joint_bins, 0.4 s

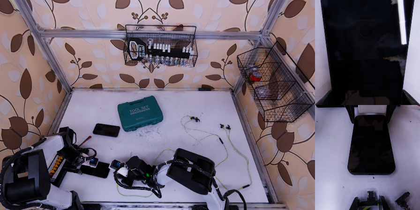R joints 66 117 47 40 -10 -6, 167 151 17, 18 84 -51, 98 -21 -1, 18. L joints 14 87 43 -51 9 116, 207 327 14, -4 -17 -98, -98 20 0, 71. Camera -118 -47 890, 64 0 -77, 1 -100 0

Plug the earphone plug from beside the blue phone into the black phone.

128 128 129 127 129 129 0 128 128 128 128 128 128 85
